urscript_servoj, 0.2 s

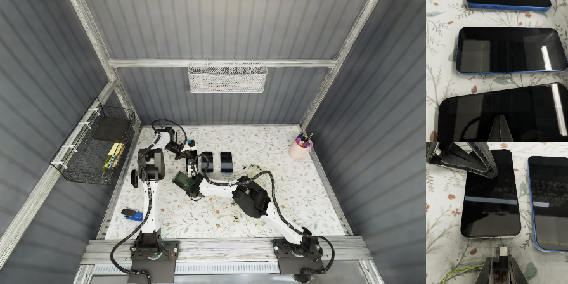R joints 63 145 111 -24 42 45, 357 157 19, 77 4 -64, 8 -100 3, 18. L joints 0 150 126 -71 46 92, 478 183 24, -7 -71 -70, -100 3 7, 0. Camera -117 54 894, 63 0 -77, -1 -100 -1
servoj([1.0987, 2.5281, 1.9298, -0.4185, 0.7386, 0.7835]) # right
rq_move(206) # right
servoj([0.0055, 2.6099, 2.1906, -1.2421, 0.7998, 1.6074]) # left
rq_move(255) # left

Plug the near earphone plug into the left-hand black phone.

servoj([1.1033, 2.5379, 1.9396, -0.3790, 0.7142, 0.7697]) # right
rq_move(255) # right
servoj([0.0037, 2.6120, 2.1798, -1.1881, 0.8429, 1.6332]) # left
